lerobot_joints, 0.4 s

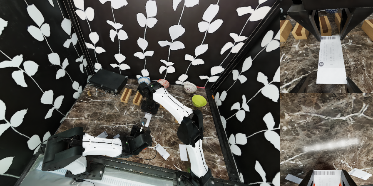R joints 41 127 122 -85 0 54, 330 -32 122, -1 -1 -100, -26 -96 1, 40. L joints -70 91 41 10 -48 -29, 245 1 106, 87 -22 -45, -26 -96 -4, 60. Camera -61 19 797, 64 2 -77, 7 -100 3
{"right_j1.pos": 40.6, "right_j2.pos": 127.3, "right_j3.pos": 121.6, "right_j4.pos": -84.7, "right_j5.pos": 0.2, "right_j6.pos": 54.3, "right_grip.pos": 44, "left_j1.pos": -69.5, "left_j2.pos": 91.4, "left_j3.pos": 40.8, "left_j4.pos": 10.4, "left_j5.pos": -48.1, "left_j6.pos": -29.4, "left_grip.pos": 65}

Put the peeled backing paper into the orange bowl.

{"right_j1.pos": 40.6, "right_j2.pos": 127.7, "right_j3.pos": 121.8, "right_j4.pos": -84.8, "right_j5.pos": 0.2, "right_j6.pos": 54.1, "right_grip.pos": 30, "left_j1.pos": -69.4, "left_j2.pos": 91.6, "left_j3.pos": 41.9, "left_j4.pos": 12.3, "left_j5.pos": -47.3, "left_j6.pos": -27.6, "left_grip.pos": 30}
